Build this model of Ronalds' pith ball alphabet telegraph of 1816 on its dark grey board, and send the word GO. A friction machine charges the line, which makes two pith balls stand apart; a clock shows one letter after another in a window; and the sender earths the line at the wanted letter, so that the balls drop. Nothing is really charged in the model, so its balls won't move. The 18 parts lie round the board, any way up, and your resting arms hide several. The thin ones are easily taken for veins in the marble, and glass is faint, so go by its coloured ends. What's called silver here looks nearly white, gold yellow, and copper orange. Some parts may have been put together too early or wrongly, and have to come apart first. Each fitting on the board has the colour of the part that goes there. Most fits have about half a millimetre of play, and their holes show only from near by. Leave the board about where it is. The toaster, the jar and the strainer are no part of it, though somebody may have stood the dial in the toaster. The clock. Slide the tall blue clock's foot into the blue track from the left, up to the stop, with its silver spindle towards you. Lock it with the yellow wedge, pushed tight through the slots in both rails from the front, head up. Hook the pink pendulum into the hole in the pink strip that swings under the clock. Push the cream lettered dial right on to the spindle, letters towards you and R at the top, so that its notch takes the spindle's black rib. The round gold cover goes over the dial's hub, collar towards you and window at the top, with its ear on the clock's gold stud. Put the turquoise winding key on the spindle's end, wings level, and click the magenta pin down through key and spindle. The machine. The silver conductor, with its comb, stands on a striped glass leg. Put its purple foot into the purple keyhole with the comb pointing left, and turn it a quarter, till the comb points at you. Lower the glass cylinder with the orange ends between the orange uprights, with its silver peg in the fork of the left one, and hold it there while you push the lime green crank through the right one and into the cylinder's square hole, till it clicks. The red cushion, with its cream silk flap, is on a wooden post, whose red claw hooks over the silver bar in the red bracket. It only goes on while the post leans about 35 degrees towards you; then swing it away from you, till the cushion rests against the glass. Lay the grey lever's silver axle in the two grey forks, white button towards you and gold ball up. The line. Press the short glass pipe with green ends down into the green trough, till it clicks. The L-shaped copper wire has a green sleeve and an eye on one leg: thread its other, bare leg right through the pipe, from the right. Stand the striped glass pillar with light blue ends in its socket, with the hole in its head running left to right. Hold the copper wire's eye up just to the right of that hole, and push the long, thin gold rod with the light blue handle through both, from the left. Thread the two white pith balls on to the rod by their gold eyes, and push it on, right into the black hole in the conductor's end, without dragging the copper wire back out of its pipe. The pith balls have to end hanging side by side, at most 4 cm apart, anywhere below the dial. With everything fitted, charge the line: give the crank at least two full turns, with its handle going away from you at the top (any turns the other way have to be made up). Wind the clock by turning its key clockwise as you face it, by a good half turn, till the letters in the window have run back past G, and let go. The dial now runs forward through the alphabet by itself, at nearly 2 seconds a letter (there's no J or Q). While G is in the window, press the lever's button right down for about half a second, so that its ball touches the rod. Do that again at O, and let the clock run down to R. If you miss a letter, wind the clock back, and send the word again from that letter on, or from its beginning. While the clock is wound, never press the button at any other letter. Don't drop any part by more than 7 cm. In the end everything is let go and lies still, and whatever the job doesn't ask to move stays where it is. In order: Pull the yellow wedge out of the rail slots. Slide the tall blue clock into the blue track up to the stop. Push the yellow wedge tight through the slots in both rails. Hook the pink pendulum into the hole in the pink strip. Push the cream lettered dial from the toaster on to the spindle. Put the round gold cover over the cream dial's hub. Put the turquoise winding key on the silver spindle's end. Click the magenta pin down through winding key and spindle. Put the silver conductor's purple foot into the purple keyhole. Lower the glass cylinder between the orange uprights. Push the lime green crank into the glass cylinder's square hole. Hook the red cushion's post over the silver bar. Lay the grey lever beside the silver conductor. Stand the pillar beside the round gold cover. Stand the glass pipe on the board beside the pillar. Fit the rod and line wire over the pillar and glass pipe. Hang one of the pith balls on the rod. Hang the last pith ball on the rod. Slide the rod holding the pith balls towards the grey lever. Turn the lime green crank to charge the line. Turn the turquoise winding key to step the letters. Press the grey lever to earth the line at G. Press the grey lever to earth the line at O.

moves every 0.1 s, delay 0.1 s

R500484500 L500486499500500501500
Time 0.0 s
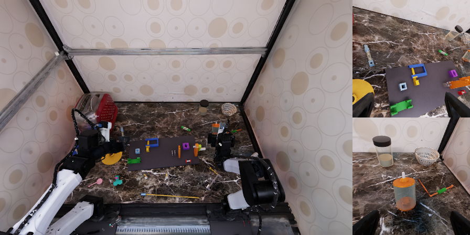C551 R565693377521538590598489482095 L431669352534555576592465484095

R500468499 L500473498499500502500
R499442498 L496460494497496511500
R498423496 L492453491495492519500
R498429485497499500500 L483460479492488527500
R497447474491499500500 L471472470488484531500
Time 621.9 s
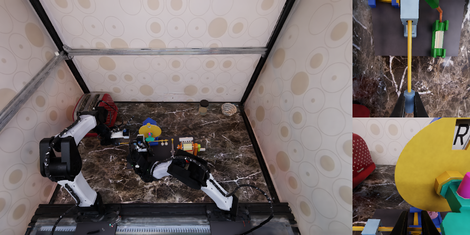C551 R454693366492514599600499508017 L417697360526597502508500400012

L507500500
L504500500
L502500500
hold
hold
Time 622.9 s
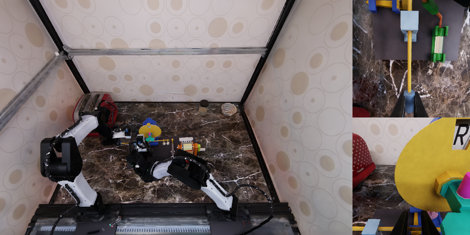C551 R454693366492514599600499508017 L419697360526596503509500400012

R504494479
R506492474
R505497480500500501482
R505501488501501502482
R504506495501502503495
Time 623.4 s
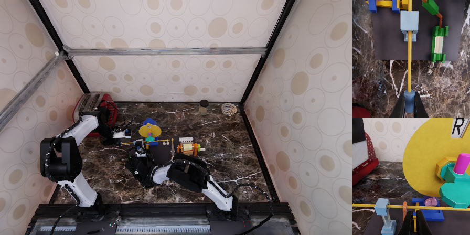C551 R453695359490515598599497511002 L419697360526597503509500400012

R503511496501502503500
R502518496
R501524495
R501518495
R498513495
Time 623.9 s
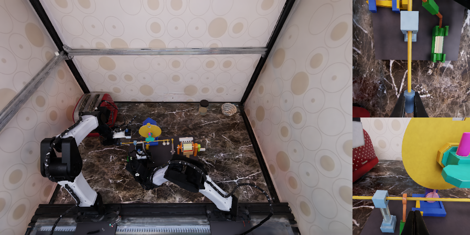C551 R453700358490514599599498510000 L419697360526597503509500400012

R495508496
R494508496
R493507497
R493505497
R493504497
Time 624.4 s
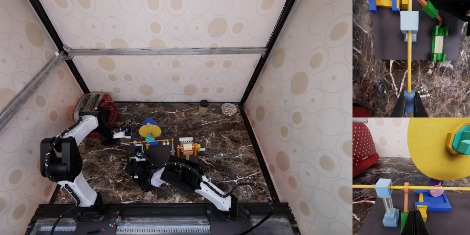C551 R451703358490514599599498510000 L419697360526597503509500400012

R493504497
R495506497
R497506497
R500505497
R500504497
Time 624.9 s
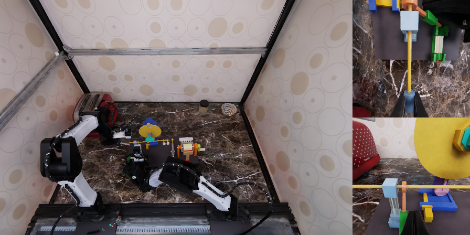C551 R449704358491513599600500509000 L419697360526597503509501400012

R499504497
R499504497
R499504497
R499504497
R499503497
R499502498
hold
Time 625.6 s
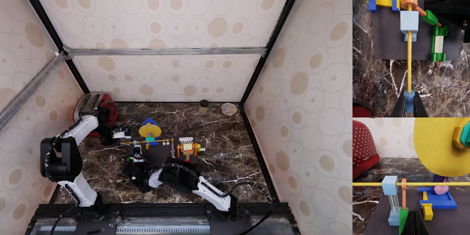C551 R449705357492513599600500508000 L419697360526597503509501400012

hold
hold
R505498491
R511497481500501501500
R521493474500500501514
R530483472501501502507
